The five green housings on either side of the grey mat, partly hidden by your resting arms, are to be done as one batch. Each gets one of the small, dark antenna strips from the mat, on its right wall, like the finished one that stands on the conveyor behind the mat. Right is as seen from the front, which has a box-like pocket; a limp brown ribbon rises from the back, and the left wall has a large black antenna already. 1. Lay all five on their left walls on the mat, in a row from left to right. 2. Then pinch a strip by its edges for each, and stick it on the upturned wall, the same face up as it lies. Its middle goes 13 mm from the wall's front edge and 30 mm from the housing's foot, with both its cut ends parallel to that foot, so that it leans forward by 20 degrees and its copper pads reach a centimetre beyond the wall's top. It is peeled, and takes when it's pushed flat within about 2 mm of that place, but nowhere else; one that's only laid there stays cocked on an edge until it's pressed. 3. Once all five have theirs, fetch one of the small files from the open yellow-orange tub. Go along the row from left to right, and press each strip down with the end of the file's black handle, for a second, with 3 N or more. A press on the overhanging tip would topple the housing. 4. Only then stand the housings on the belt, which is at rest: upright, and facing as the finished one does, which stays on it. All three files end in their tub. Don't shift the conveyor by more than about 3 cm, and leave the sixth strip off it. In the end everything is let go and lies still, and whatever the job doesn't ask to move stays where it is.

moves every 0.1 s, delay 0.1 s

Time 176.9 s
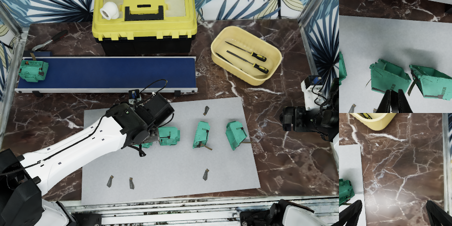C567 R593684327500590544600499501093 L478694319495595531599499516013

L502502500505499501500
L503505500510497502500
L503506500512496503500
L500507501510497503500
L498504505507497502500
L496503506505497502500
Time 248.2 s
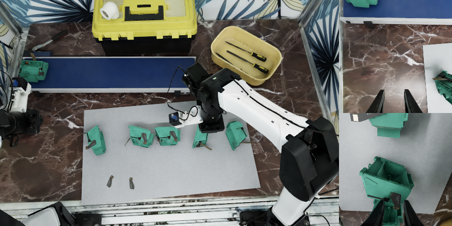C567 R529697324502600498489502599029 L400685325499591542600499502031

R499487502502501502500
R499489502502500502500
R500492501
R500495501
hold
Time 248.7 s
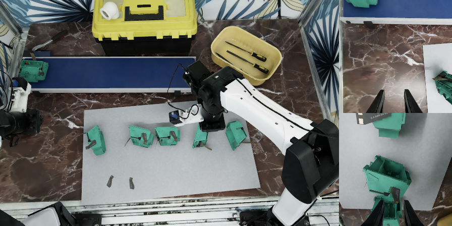C567 R528694325501600500489501599029 L400685325499591542600499502031

hold
hold
hold
R492501495500509500500
R484500490500517500500
R476500483500524500500
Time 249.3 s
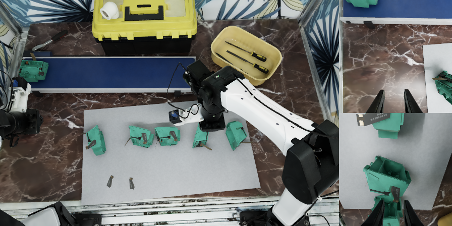C567 R528693324501600500492500600029 L400685325499591542600499502031

R471500480500528500500
R469501478500531500500
R467501477500533500500
R466502477500534499500
R466504476499534499500
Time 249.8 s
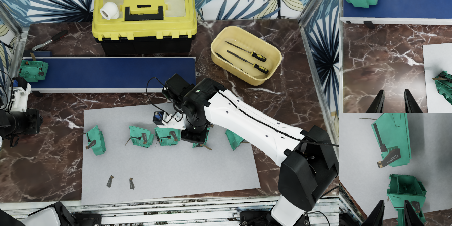C567 R515692315500600501521499598029 L400685325499591542600499502031

R467507477498535498500
R468510477498535497500
R469511478498534497500
R470510478499533497500
R470509479499532498500
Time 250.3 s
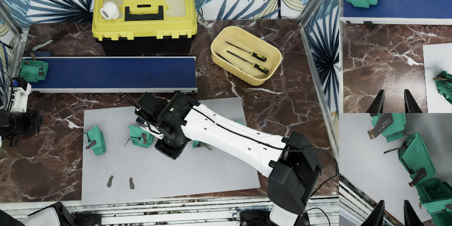C567 R501691305499600501554500584029 L400685325499591542600499502031

R470510480499532498500
R469511481499531498500
R469513481499531497500
R469517480500531497500
R469520480500530497500
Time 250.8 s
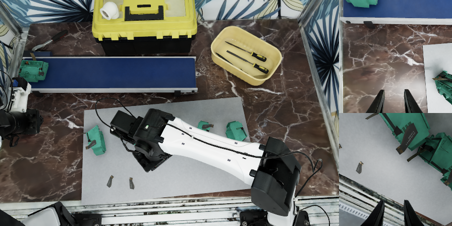C567 R487691295498600501581501559029 L400685325499591542600499502031

R469526480500529497500
R468529481500528498500
R471533483501526498500
R474534486501523499500
R477531490502519499500
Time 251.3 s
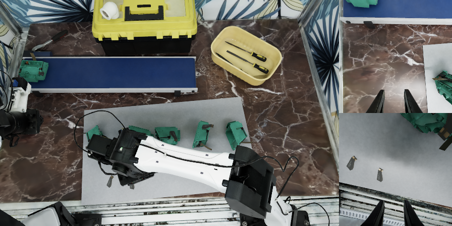C567 R477698286500600499594500535029 L400685325499591542600499502031

R482525496502514499500
R486523499502511500500
R490523499502508499500
R492525499502507499500
R494527498502505498500
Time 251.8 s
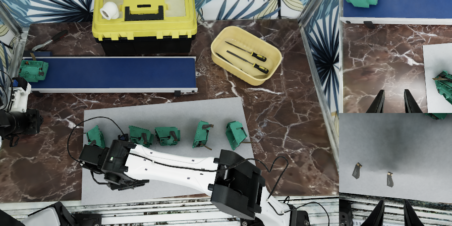C567 R472703283499600499598501521029 L400685325499591542600499502031

R495526498502504497500
R497526498501504497500
R499526498501503496500
R498526498501503497500
R499523498502502497500
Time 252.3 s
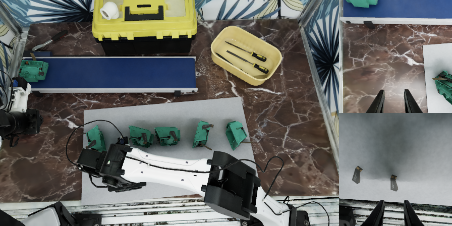C567 R470707283499600499599501517029 L400685325499591542600499502031

R500521499502502497500
R502519499502501496500
R503519500501501496500
R504519501501501496500
R503519500501501496500
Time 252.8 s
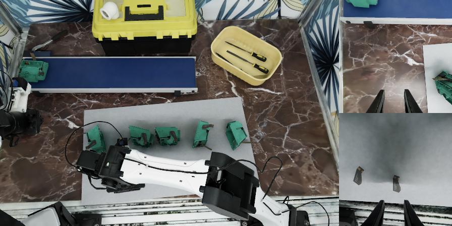C567 R469708282498600499599502515029 L400685325499591542600499502031

R503516501501500496500
R503511501
R501504502
R501499502
R500498502
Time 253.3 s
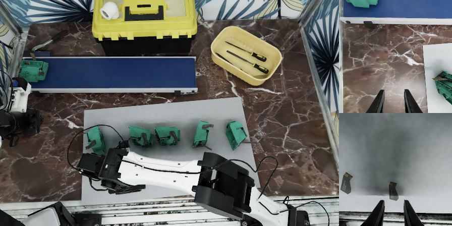C567 R470713282502600499599498515029 L400685325499591542600499502031

R500498501
hold
hold
R500498500
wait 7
R499500499501500501500
R498502499
R498505499
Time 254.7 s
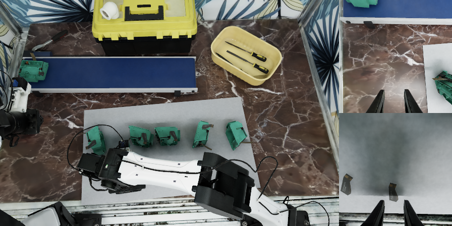C567 R470713282502600500599498515029 L400685325499591542600499502031

R498507500
R498506501
R499506501
R498507501
R499508501
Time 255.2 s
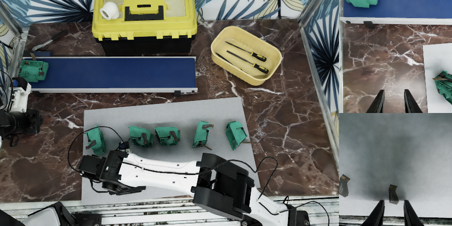C567 R470715282502600500599498515029 L400685325499591542600499502031

R500508501
R500507501
R500506501
R499503501
R499503501
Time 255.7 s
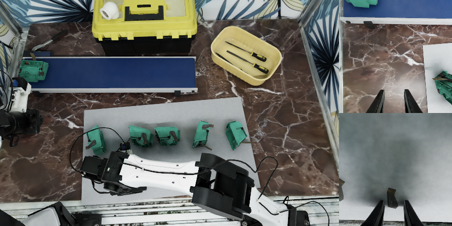C567 R470716281502600500599498515029 L400685325499591542600499502031

R499503501
R499503501
R499502501
R500502500
R500502500
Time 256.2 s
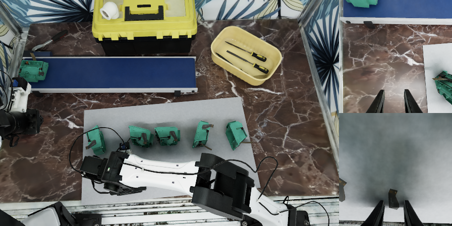C567 R469716282501600501599499515029 L400685325499591542600499502031

R501502500
R501502500
R501502500
R501502500
R501502500500501500481
R501502500500501500481
R503502500499501499489
R503502500
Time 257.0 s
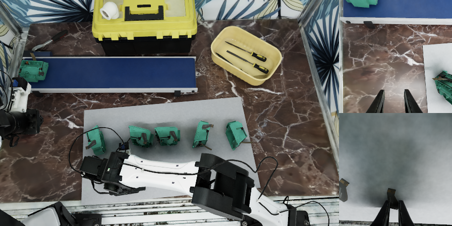C567 R469716282500600501599500515014 L400685325499591542600499502031

R503502499
R503502499
R501495500500500500506
R498488501500500502500
R497484501
R496480502500500503500
R496481502
R495481502501500503500
R494481502501500504500
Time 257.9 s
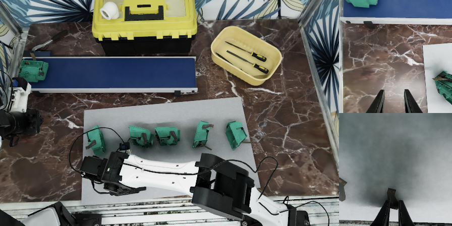C567 R469716282501600501599499515014 L400685325499591542600499502031

R493481502501500504500
R493482502501500504500
R493482502501501504500
R494484502501500504500
R496487501500500503500
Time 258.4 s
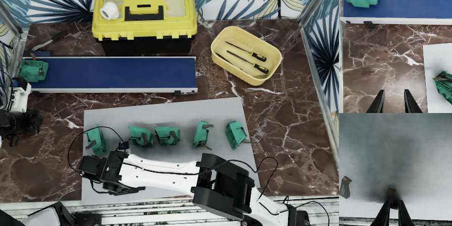C567 R469714282500600501599500515014 L400685325499591542600499502031

R498492501
R499498500
hold
R501502500
R501502500
R500502500
R500502499
R500502499
R500502499
R500502499
R500502499
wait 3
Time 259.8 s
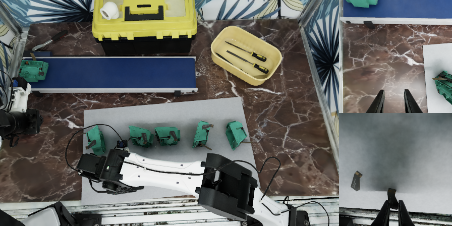C567 R468711282497600501599502515014 L400685325499591542600499502031

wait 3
R516486506500506499500
R531471512500511498500
R544459517500516498500
R549449523500520500500
R547457523500520501500
R546470519500518499500
R541482514499515498500
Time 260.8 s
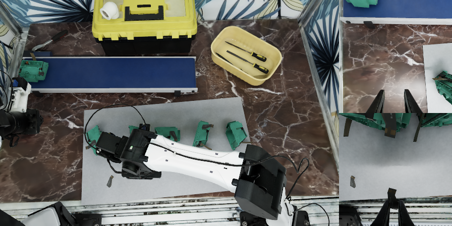C567 R482696290496600502600504496014 L400685325499591542600499502031

R541489514499515497500
R542491515499516498500
R542491516499516499500
R542492516500516500500
R542494516500516500500
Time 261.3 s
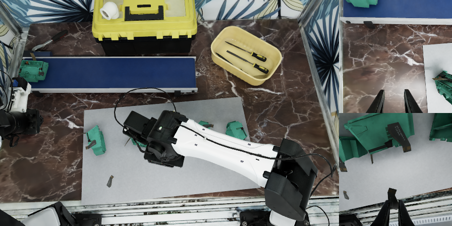C567 R497692298499600501597501477014 L400685325499591542600499502031

R541497515500516500500
R540498517500516500500
R539498517500516500500
R538498517500515500500
R539498517500515500500
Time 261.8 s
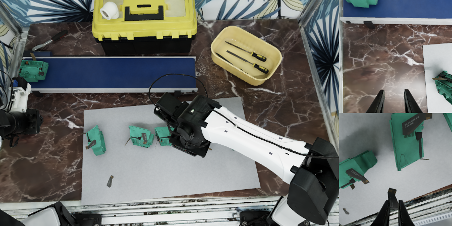C567 R514691306501600500590500457014 L400685325499591542600499502031

R540499517500515500500
R539499516500515500500
R539499516500515500500
R539499516500514500500
R539500515500514500500
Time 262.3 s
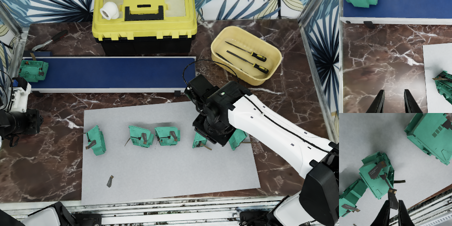C567 R531691316501600500577499437014 L400685325499591542600499502031

R538500515500513500500
R534501513501511500500
R529501512501509500500
R523501509501508500500
R515500506501505500500
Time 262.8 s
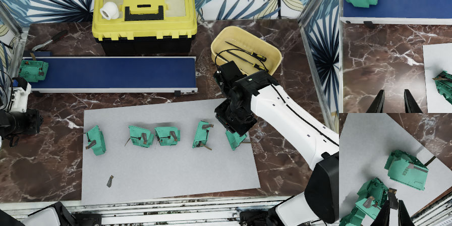C567 R544691322501600499566499425014 L400685325499591542600499502031

R511503504501504500500
R510505504501503500500
R510507503500503500500
R510507503500503500500
R508507502
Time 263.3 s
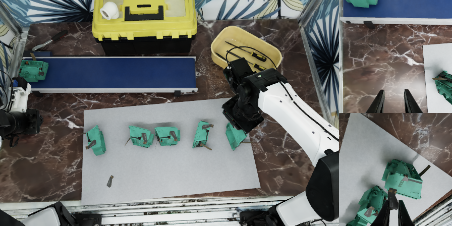C567 R549692324501600500561499421014 L400685325499591542600499502031

R508508502500502500500
R508509502499503500500
R507508501
R504507501
R502507499
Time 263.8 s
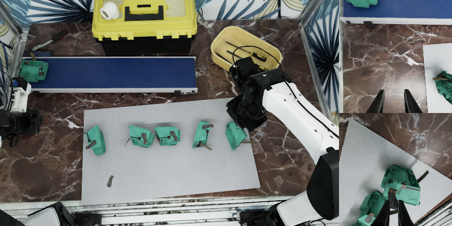C567 R551693325500600500559500419014 L400685325499591542600499502031

R501506499
R501507498
R501507498
R501506498
R501504499
hold
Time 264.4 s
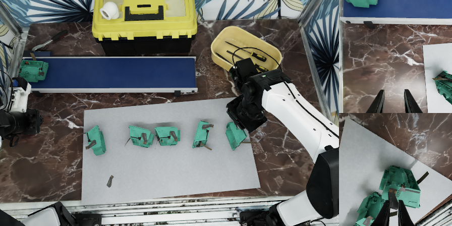C567 R552695325501600499559499419014 L400685325499591542600499502031

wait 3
R500503500
R501506501
R501508501
R501506501
R500503501
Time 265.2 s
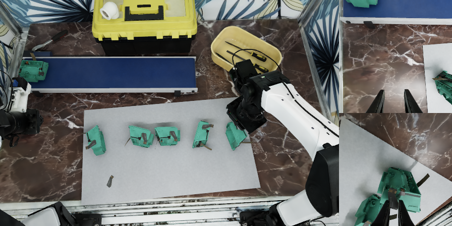C567 R552697325501600498559498419014 L400685325499591542600499502031

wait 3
R499500502
R500500502
R500500502
hold
hold
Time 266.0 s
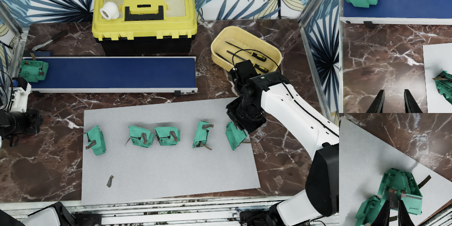C567 R552697325501600499559499419014 L400685325499591542600499502031

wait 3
R500502500
R500504500500501500500
R500504500
R500504500
R500504499
R500504499
R500504499
R500504499
R500503499
R500503499
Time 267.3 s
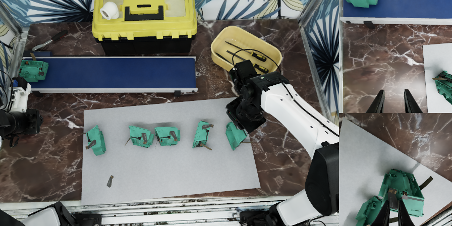C567 R552698326501600500559499419013 L400685325499591542600499502031

R500503499
R500505497499501499500
R501507496498501499500
R501510494496501499500
R501509494496501499500
R501509494497500499500
R501509494497500499500
R501508494497500499500
R501506495497500499500
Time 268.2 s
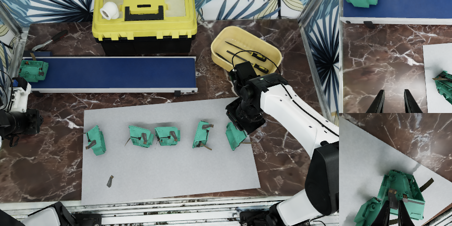C567 R552699326501600499559499419013 L400685325499591542600499502031

R501506495497500499500
R501506495497500499500
R501506495497500499500
R501506495497500499500
R500500498499500499514
R499495501501500500500
R499495501
R499495502501501500495
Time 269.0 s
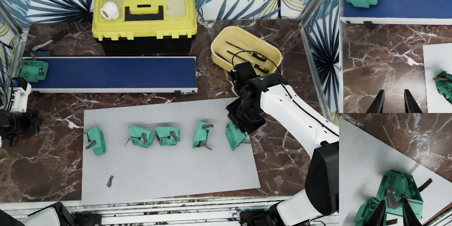C567 R552699325501600499559499419026 L400685325499591542600499502031

R499495502501501500494
R499495502
R499495501
R499495501
R499495501
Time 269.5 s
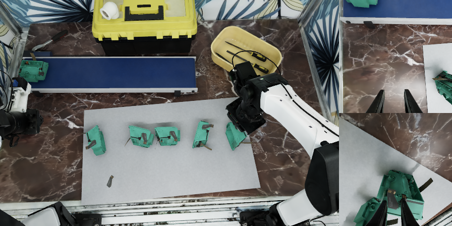C567 R552699325501600499558499419021 L400685325499591542600499502031

R500487502501500500508
R500479502501500500509
R500481501501500500506
R501487498
R502493496
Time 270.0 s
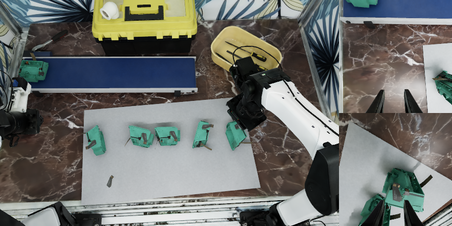C567 R552695327501600500558500418029 L400685325499591542600499502031

R501494497
R501494499
R501494500
R501494500
R500495501
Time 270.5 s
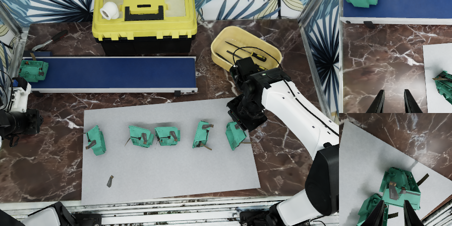C567 R552695326501600499558498418029 L400685325499591542600499502031

R500497501
hold
hold
hold
R504500507500491498500
R508499514500483497500
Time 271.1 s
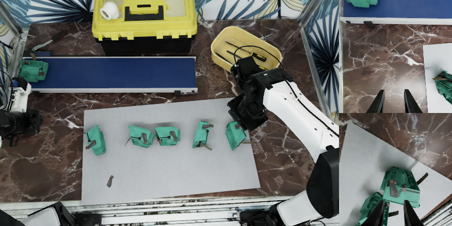C567 R552693326501600500558500419029 L400685325499591542600499502031

R511500521500476495500
R515505524498472493500
R517509525496470492500
R517509526496469492500
R517508527497469492500
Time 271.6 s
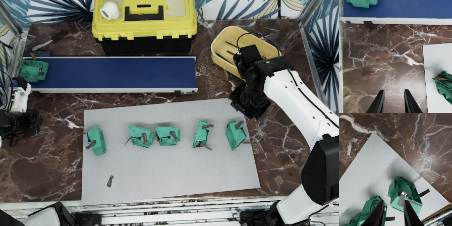C567 R555691335504600503577499436029 L400685325499591542600499502031

R517507527497468492500
R517508527497468492500
R517509528496468492500
R517509528496468492500
R516509528496468492500
